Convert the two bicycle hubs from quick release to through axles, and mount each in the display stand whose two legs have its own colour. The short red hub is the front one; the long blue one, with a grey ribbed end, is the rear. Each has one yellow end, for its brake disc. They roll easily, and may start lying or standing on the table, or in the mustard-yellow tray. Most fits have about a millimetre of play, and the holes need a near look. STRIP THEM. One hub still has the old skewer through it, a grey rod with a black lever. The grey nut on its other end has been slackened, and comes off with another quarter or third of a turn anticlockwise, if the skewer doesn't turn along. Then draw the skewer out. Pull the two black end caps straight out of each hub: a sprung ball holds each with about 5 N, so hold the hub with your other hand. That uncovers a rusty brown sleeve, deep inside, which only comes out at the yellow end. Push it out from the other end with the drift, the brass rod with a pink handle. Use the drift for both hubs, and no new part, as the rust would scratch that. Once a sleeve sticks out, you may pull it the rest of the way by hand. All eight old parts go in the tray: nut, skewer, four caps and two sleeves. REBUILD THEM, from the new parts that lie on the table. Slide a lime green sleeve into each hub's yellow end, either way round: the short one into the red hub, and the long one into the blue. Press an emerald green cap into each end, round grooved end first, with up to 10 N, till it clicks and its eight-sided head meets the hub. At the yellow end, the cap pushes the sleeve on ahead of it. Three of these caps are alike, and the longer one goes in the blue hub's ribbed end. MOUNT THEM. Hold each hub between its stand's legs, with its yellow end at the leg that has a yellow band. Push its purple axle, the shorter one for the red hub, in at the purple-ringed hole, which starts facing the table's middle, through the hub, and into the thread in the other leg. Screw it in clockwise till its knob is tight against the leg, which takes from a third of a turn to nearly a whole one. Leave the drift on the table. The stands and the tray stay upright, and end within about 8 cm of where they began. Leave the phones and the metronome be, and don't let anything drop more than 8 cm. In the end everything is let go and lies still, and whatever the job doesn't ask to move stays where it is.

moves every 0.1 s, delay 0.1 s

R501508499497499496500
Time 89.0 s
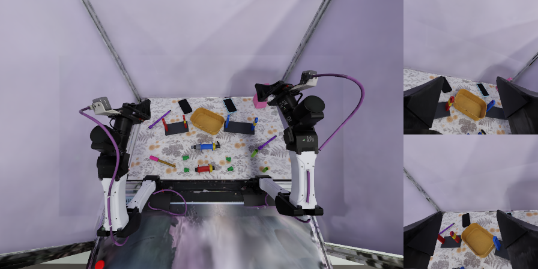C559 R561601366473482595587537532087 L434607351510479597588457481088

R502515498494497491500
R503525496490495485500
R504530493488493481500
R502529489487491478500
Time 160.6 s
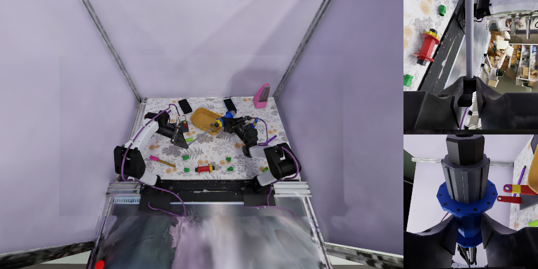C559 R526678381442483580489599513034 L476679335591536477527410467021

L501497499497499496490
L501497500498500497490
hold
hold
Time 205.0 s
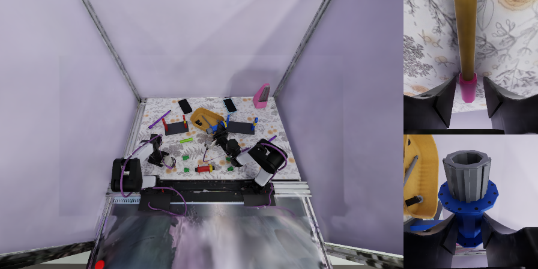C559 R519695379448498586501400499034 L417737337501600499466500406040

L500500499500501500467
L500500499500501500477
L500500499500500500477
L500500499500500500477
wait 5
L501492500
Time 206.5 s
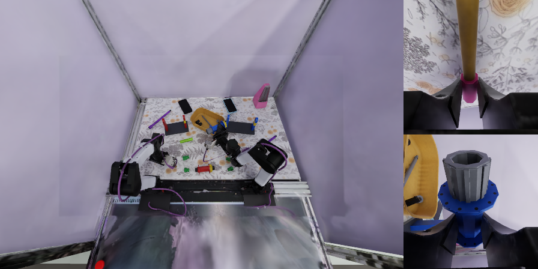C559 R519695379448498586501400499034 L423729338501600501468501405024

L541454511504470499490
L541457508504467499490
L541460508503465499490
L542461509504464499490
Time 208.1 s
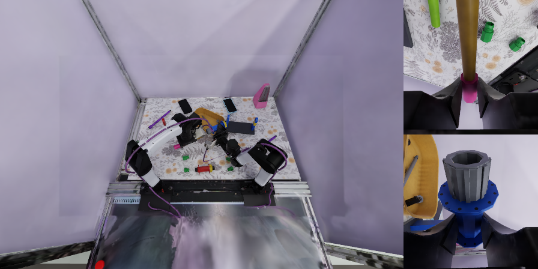C559 R519695379448498586501400499034 L465699347496599511544512411024

L514491513504498498490
L514491514504498498490
L514492513504499498490
L513491512504499498490
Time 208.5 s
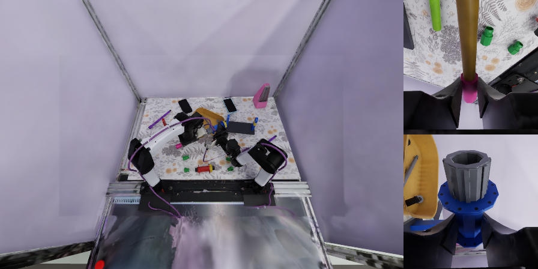C559 R519695379448498586501400499034 L467699349496599511545512411024

L511492510504499498490
L508491509504499498490
L507491509504499498490
L507492509504499498490
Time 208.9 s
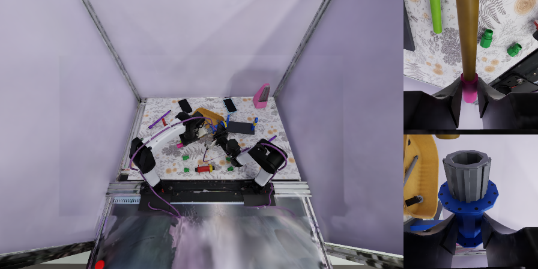C559 R519695379448498586501400499034 L469699349496599511545512411024

L507492510504499498490
L506493508504499498490
L504496506
L502499503
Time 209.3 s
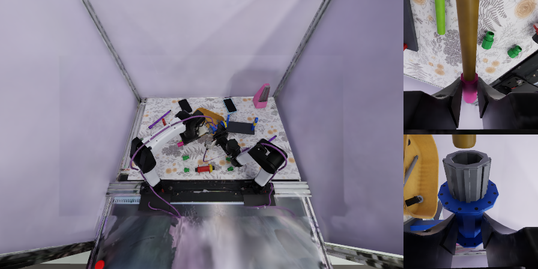C559 R519695379448498586501400499034 L470697351497599513546513412024

L502500502
L502500502
L502500501
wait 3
L503500503
L506501504
L508502505501501498490
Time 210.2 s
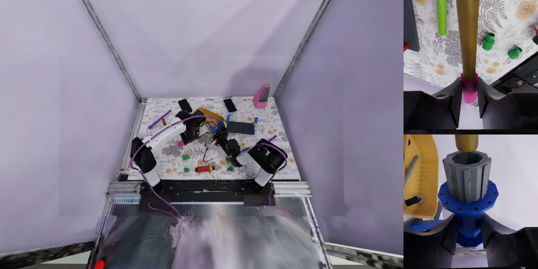C559 R519695379448498586501400499034 L470697351497599514546514412024

L508503504
L505502502
L503501501
L502501500
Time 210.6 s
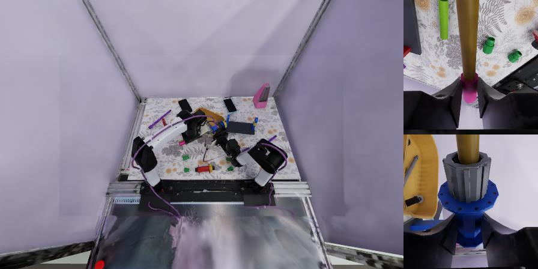C559 R519695379448498586501400499034 L472698352498599515545515412024

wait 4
L503501501
L504501501
L506500502
L507500502
L508499503
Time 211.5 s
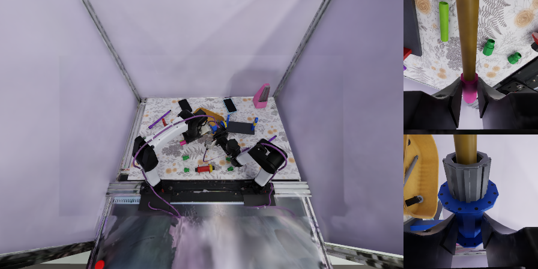C559 R519695379448498586501400499034 L473698353498599516545515412024

L508500503
L506500502
L505500501
L505499500
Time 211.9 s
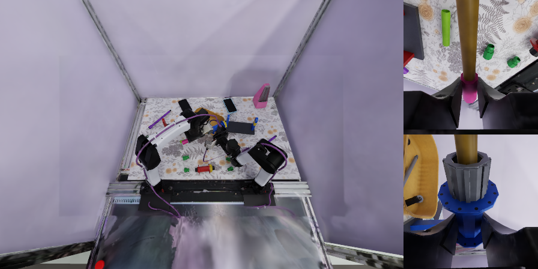C559 R519695380448498586501400499034 L476698355499599516545515412024

L504499500
L505499499
L505499500
L503499499
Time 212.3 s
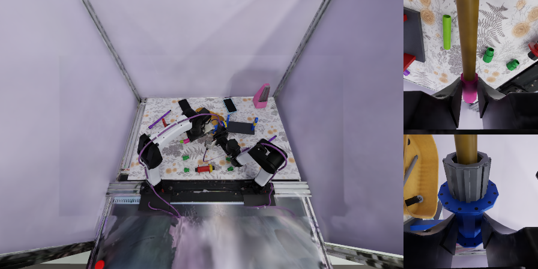C559 R520695380449498586501400499034 L478698356499599516545515412024

L505499500
L507500501
L507500502
R498499500 L509501503
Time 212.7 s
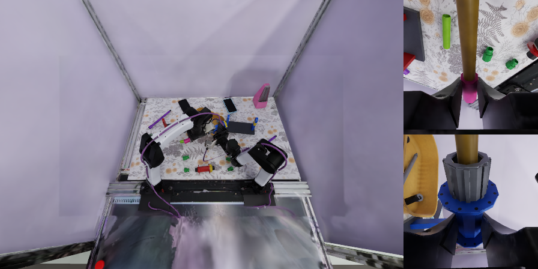C559 R520695380450498586501400499034 L479698356497599515545514412024

R497499499 L511501504
R497498499 L512501504
R496498498 L514501505
R496498498 L514501505
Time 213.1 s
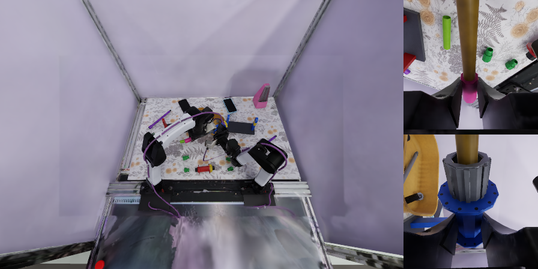C559 R521695380450499587501400499034 L480698357496599514545514412024

R497498499 L512500505
R497498499 L511500505
R498498499 L511499504
R498498499 L510499503
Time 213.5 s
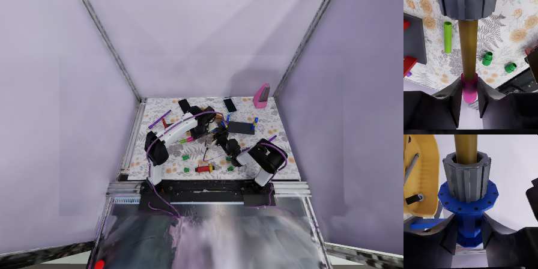C559 R520695380449499586501400499034 L483698359497599515545515412024

R499498499 L510499503
L510500503
L509499503
L510500503
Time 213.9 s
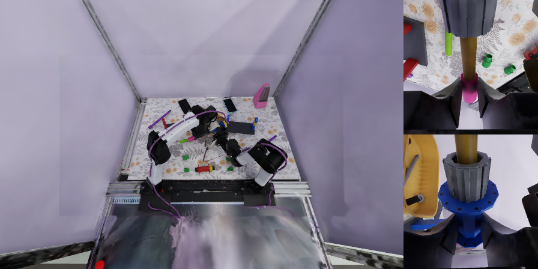C559 R520695380449499586501400499034 L485698360497599515545515412024

L509500503
L507500502
L505500501
L503500500
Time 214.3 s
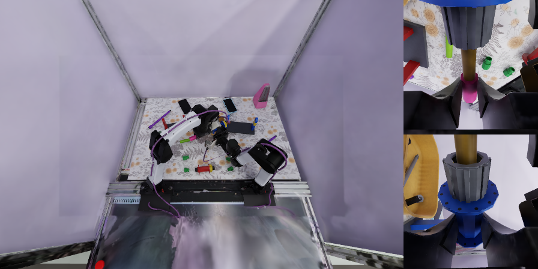C559 R520695380448499586501400499034 L487698361497599515545515412024

L503500500
L503500500
L503500500
L503500500
L502500500
L502500500
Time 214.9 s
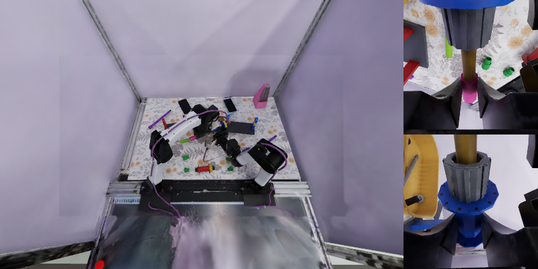C559 R520695380448498586501400499034 L488698361497599515545515412024

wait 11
L495500498
L489500496
L481500491
L471499487
L464497482
R503498502 L460496479498500503490
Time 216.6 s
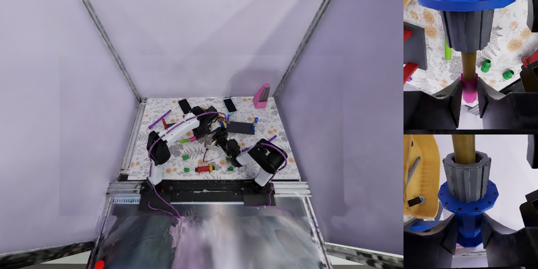C559 R518695379447499585501400499034 L487699360500599517546515412024

R505499503 L457496479498500503490
R505499503500503500490 L457496480498501503490
R504500503 L459497481498501503490
R504501502 L462497483498501504490
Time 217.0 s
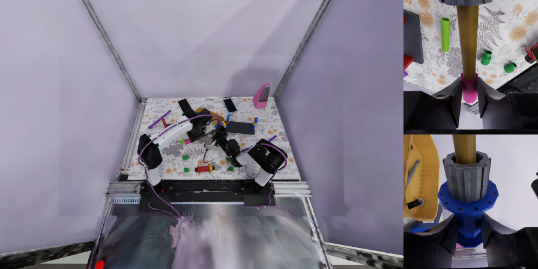C559 R518695379446498584501400498034 L479699355501599517546515413024

R503501502 L462498482498501504490
R503502502 L459499481498501504490
R501502501 L455499479498501504490
R500502501 L453498478498501504490
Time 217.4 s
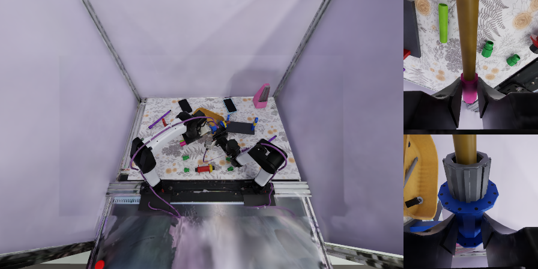C559 R519695379448498585501400498034 L472698352501599517546515412024

R502501503497500505490 L463499483498501504490
R504500505495500510490 L473501487498501504490
R506498506492499517490 L481503491497501504490
R506496506491498523490 L482505491496501505490
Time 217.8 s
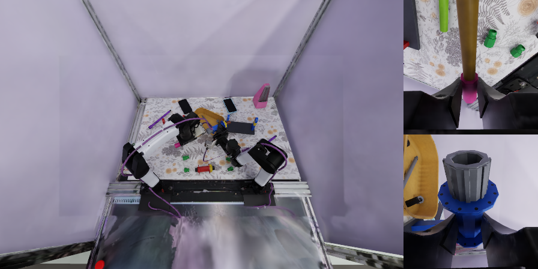C559 R520695380449498586505400500034 L466697349502598519546516413024

R505494505490497527490 L482505491496500505490
R503493504490496529490 L482504491496500505490
R502491503491496530490 L484503491497500504490
R501489503491496531490 L488500493498500503490
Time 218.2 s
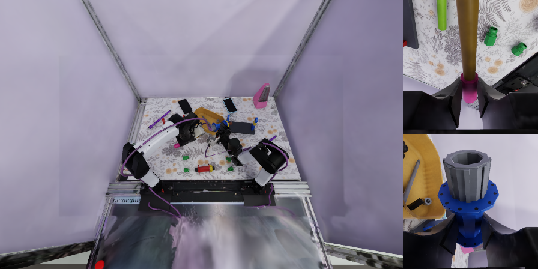C559 R524695382452496588526404510034 L464698349500599517545515412024

R501487503492496531490 L492498494
R502486503492495532490 L495498496
R502485503493496532490 L497500498
R502485502493495532490
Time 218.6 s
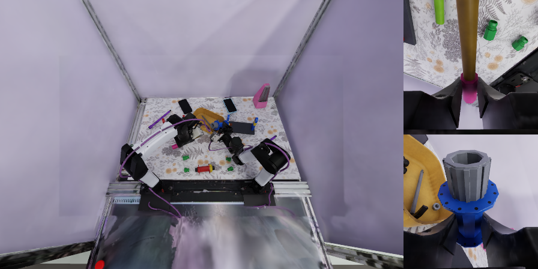C559 R526695384454493588549415519034 L462698347499599516545514412024

R501486502493495532490
R501486501492495532490
R502486501492496532490
R502486501492495532490
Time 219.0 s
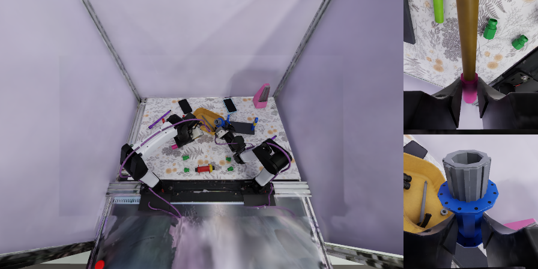C559 R528693385457489590570433525034 L462698347499599515545514412024

R502488501492495532490 L506504501500494500490
R502490502492495531490 L511507502500489499490
R502490502492495531490 L518511503499481498490
R501489501492495531490 L524515505499476498490
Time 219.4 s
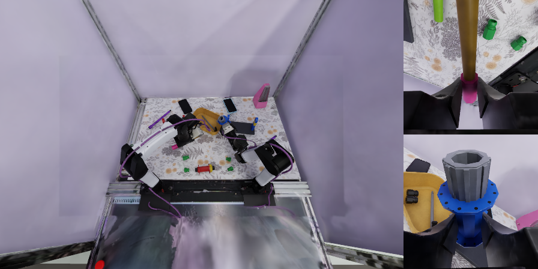C559 R531692386461486591585456530034 L462698346498599515549514414024

R501487501492495531490 L529516508500472497490
R501487501492495531490 L534513510502470496490
R502488501492495531490 L537508512504469495490
R502492502491495531490 L538507513505469494490
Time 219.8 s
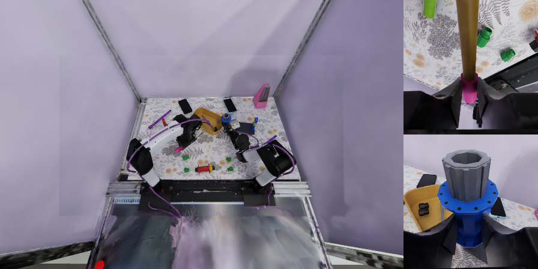C559 R533690387465482592593483532034 L466704346494599509568511428024

R501493503490495530490 L537508512505469495490
R501494503490495530490 L536509511504469495490
R501493503490495530490 L537509511504468495490
R501492504490495530490 L537510511504468495490
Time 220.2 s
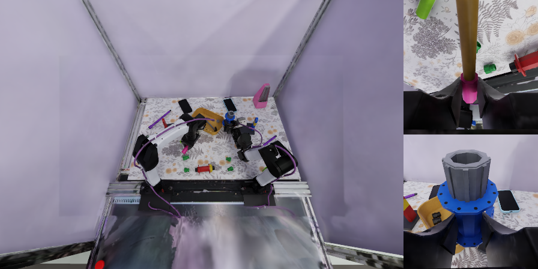C559 R536689388470482594594511533034 L473707347493599508586510450024

R501493504490496530490 L537510511504468495490
R501492505490496530490 L537510510503469495490
R501491506490496530490 L538510510503469495490
R502490507490496530490 L538510510503469495490
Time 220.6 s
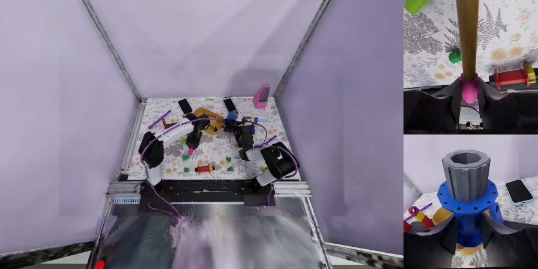C559 R538688389474484595587538531034 L480711349491599507597510476024

R502488508491496531490 L539511509503468494490
R501487508491496531490 L539511508502468494490
R500487508491496531490 L538511508502468494490
R500487508491495531490 L539511509502469494490
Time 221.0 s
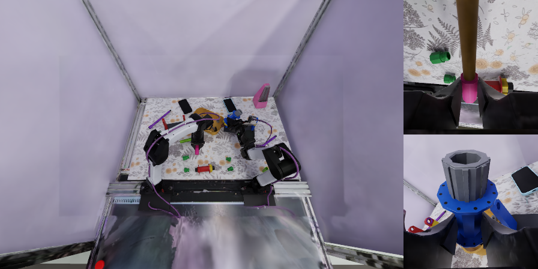C559 R541688391478487597574562525034 L487715350491599505600509505024

R500487508492495531490 L539511508502469495490
R500487509492495531490 L539512508502469495490
R499488509491495530490 L539512508502469495490
R499487510491495530490 L538513507502468495490
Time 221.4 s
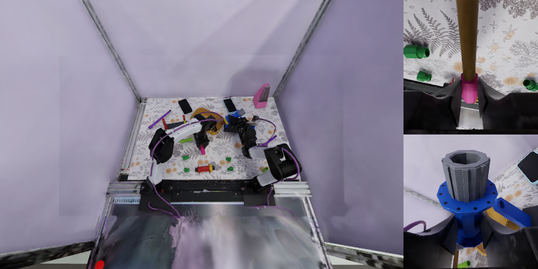C559 R543687393482490598555582518034 L494719351492600504594507532024

R499487511491495530490 L538513508501468495490
R499486511492496531490 L539513508501468494490
R499486513492496531490 L539514508501469494490
R499487514492495531490 L538515507501469495490
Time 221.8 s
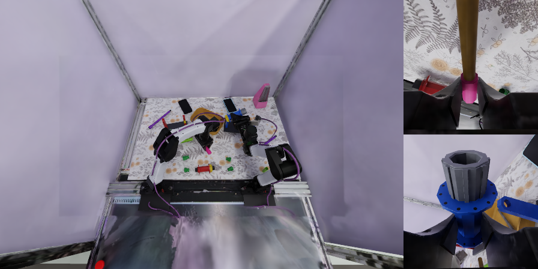C559 R545686395484495599532594510034 L502723353493600502581505558024

R498489519492495528490 L538517507501470495490
R497492521493496523490 L536517507501472495490
R494497520493496518490 L531515506501476496490
R493502514494496512490 L525514505502483496490
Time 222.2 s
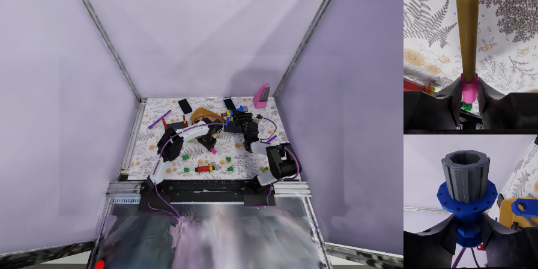C559 R546682400484496599508599506034 L509729354495600500563503577024

R494504509495496508490 L520512505502489496490
R495503506497497505490 L517512504502493497490
R495502506498497503490 L513514501501496498490
R495501506499497503490 L509517498
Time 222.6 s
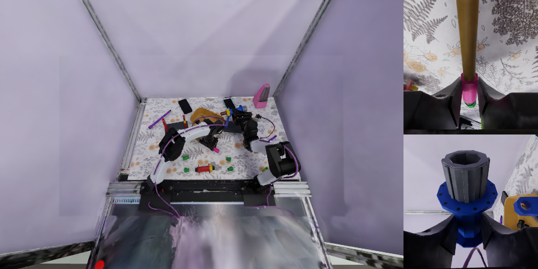C559 R545682401484498599502600502034 L512730356498600502554499584024

R495501506499497502490 L507519497
R496501505499498502490 L506520495
R498499502 L506519495
R499498501 L505516495
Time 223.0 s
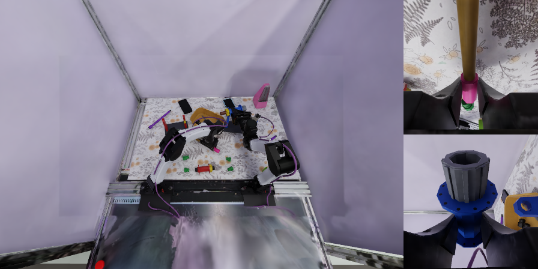C559 R544683402482499598500600501034 L513733356499600503553498585024

L505513495
L505511495
L504511494
L504511494
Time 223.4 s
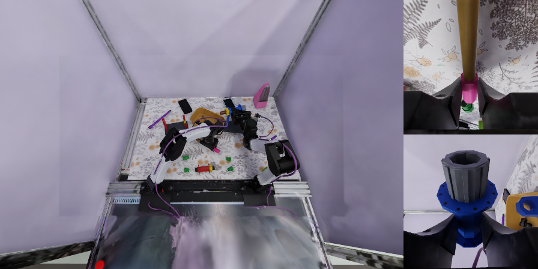C559 R544682402481499598499600501034 L513734356499600503553498585024

L503510495
L502506496
L501502499
hold
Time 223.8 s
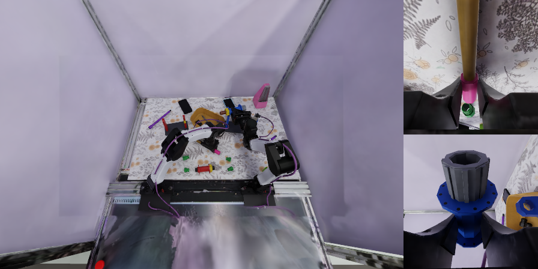C559 R544682402481499598499600501034 L514737355498600502553500585024

hold
L500499501500500500516
L500499500500500500516
L500499501500500500515
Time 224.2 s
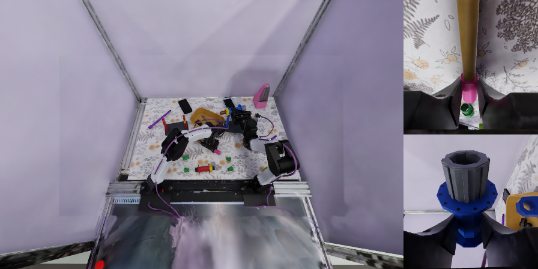C559 R544682402481499598499600501034 L515737355498600502553499585031

hold
hold
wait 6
L500489500
L500480500
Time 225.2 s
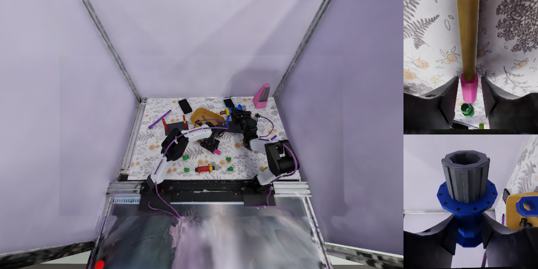C559 R544682402481499598499600501034 L514737355498600502553500585039

L500472501502505499500
L500467503505510497500
L498467504508516495500
L498464506512520493500
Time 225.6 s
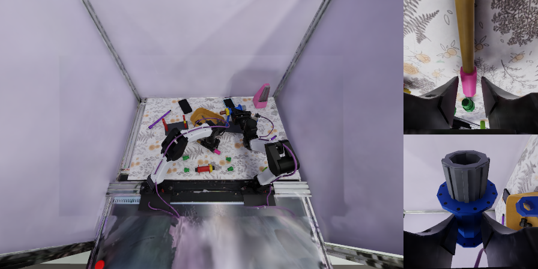C559 R544682402481499598499600501034 L515733355498600502556500583039

L498462509515523491500
L498466509516525491500
L498473511517526492500
L499477512517526492500
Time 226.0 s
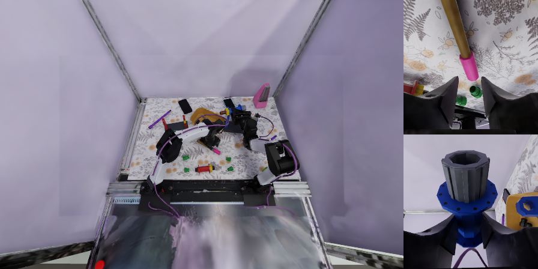C559 R544682402481499598499600501034 L515725355506599510571489570039

L498479513517526492500
L499476515518526491500
L499474517519525490500
L501473516519525489500
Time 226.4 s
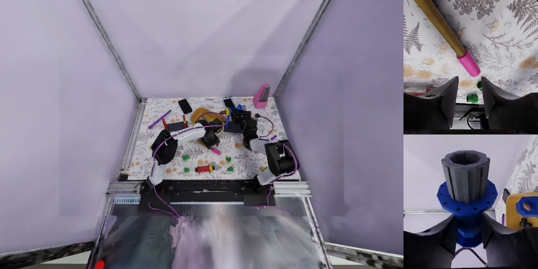C559 R544682402481499598499600501034 L514722356515597517584479549039

L502474515518526489500
L504474514518526488500
L504475514518527488500
L504474513518527488500
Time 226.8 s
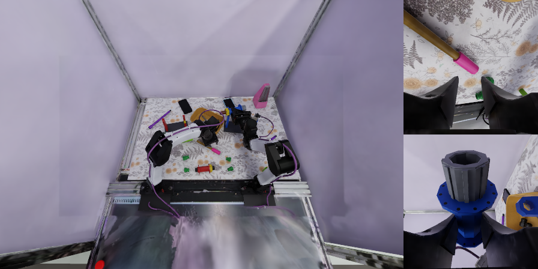C559 R544682402481499598499600501034 L513718358526594524591468526039

L505473513518527488500
L505472512518527487500
L505472511518527487500
L505472511518527487500
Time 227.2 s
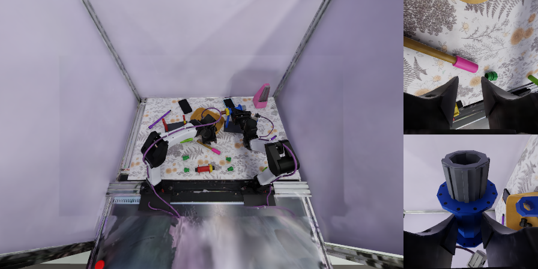C559 R544682402481499598499600501034 L513715360538589526592460501039

L505471511519527487500
L505471510519527487500
R496509491500494499490 L505471509519528487500
R493518482499489499490 L505470509519528486500
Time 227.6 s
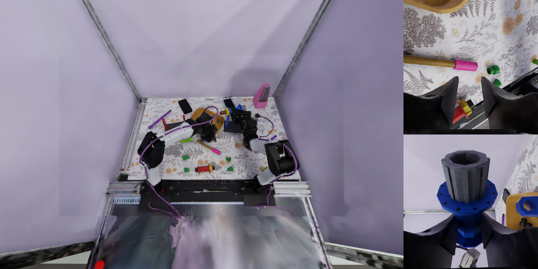C559 R544682402481499598499600501034 L513711362551583524586455476039

R489528472498483499490 L505471508519527487500
R486538463498480498490 L504472507518525487500
R485536465498480498490 L504474506516521488500
R483531465499480499490 L504472506516522488500
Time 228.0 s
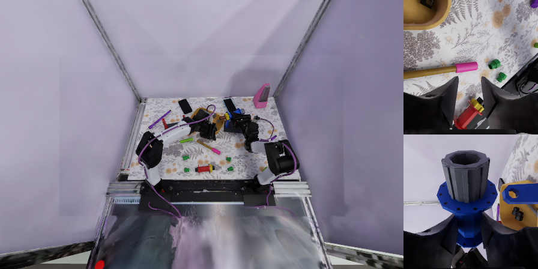C559 R543690397470502595500600498034 L513708364561577520575452454039

R484524465501480499490 L504470506517524487500
R488514472503485499490 L504469507518524487500
R491508479503489499490 L505467508518523487500
R494502486503494499490 L512469510515517488500
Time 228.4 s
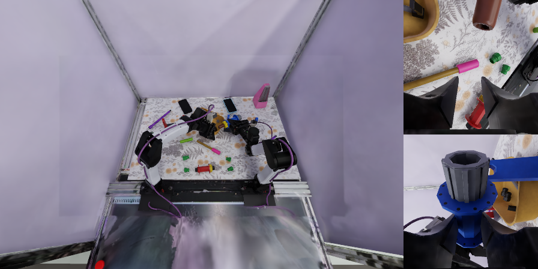C559 R539697390456504589501600495034 L512706364568572513562453438039

R497500489503496500490 L518470512513512489500
R499503490 L523474515510508491500
R500504491 L525482516507506493500
R500506492 L521489513505505495500
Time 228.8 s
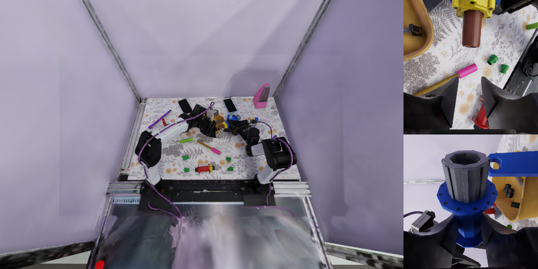C559 R538696388452501588501600499034 L515701367573567513553455429039

R500505496 L518492510504504495500
R500503498 L517491506504504496500
L519488507504504495500
L519487507504503495500
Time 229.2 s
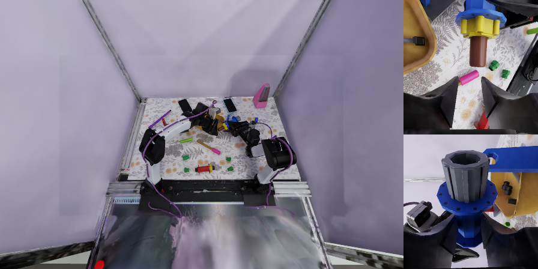C559 R538697387451502587501600498034 L518701371574566512553455428039

L517489507504503495500
L515490506503502496500
L516489507503502496500
L516489506503502496500
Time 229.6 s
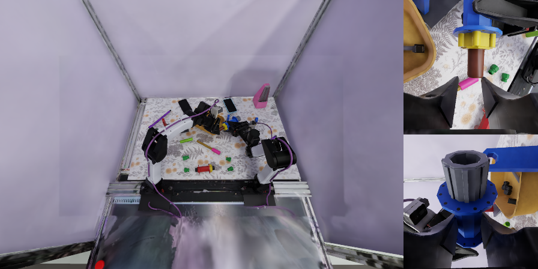C559 R538697387451502587501600499034 L521701372574566512552455427039

L513490505503502496500
L510490503503502496500
L508490503503501496500
L508490503503501496500
